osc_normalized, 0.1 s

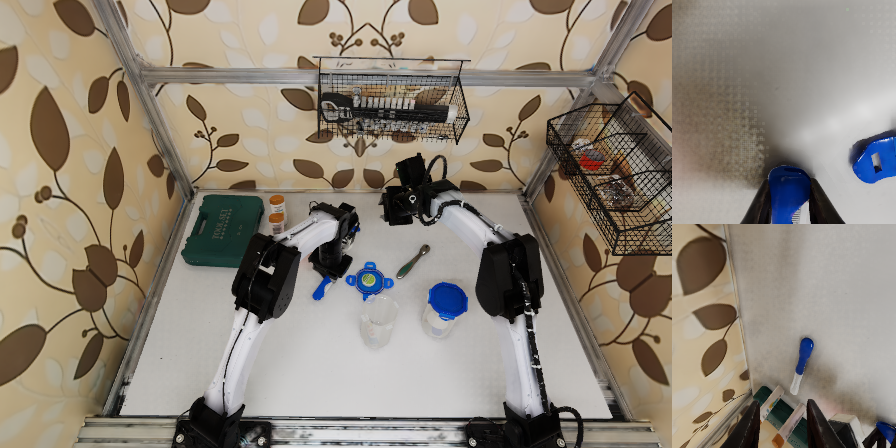R 546 -59 131, 50 38 -78, -81 -11 -58, 32. L 400 88 14, -2 2 -100, -49 -87 -1, 27. Camera -134 67 885, 64 1 -77, 1 -100 0

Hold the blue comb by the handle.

[-0.074, 0.046, 0.045, -0.040, -0.104, 0.030, 0.31, 0.032, -0.011, 0.131, -0.059, -0.014, 0.203, 0.67]
